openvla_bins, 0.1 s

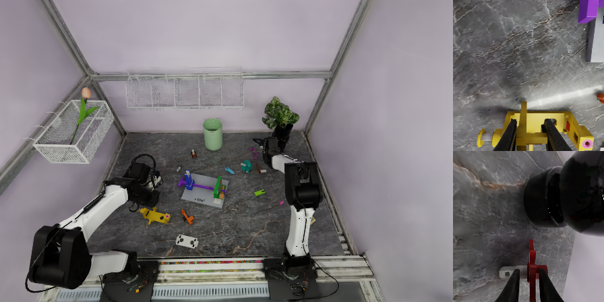R 275 32 1045, 40 -4 92, 68 -66 -32, 24. L -323 220 852, 5 43 90, 97 19 -15, 27. Camera 878, 0 -63 -77

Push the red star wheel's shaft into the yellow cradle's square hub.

128 128 128 128 128 128 66 128 128 128 128 128 128 1
